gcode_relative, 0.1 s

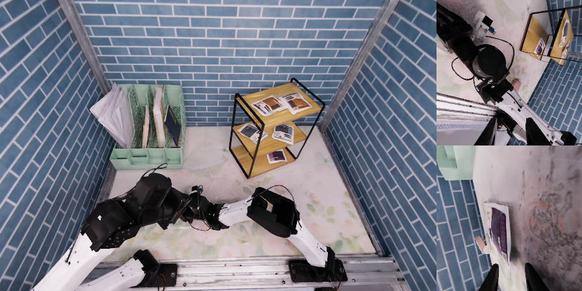R 245 243 22, 33 83 -46, -17 -42 -89, 29. L 145 158 289, 50 -50 -71, 50 -51 70, 29. Camera -141 80 898, 64 -4 -77, -3 -100 2

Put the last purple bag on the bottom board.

T1 G91 G1 X4.6 Y10.0 Z1.2 A0.0 B0.0 C0.0 S30.1
T2 G91 G1 X0.0 Y0.0 Z0.0 A0.0 B0.0 C0.0 S30.0
